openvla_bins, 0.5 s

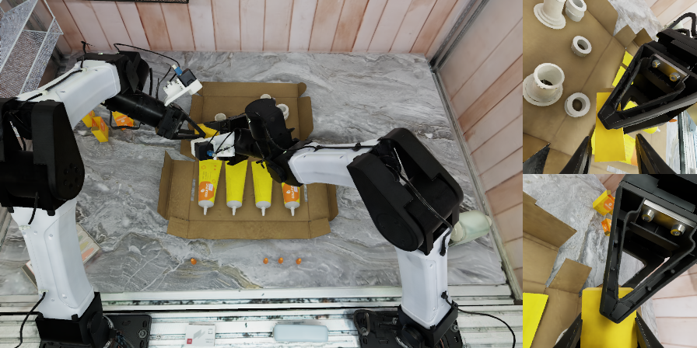R -119 -93 734, -83 -23 51, 1 -92 -39, 42. L -146 -95 724, 81 35 48, 35 37 -86, 41. Camera 702, 3 -45 -89

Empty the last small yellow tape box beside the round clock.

128 127 127 129 128 129 112 127 128 128 129 127 128 53
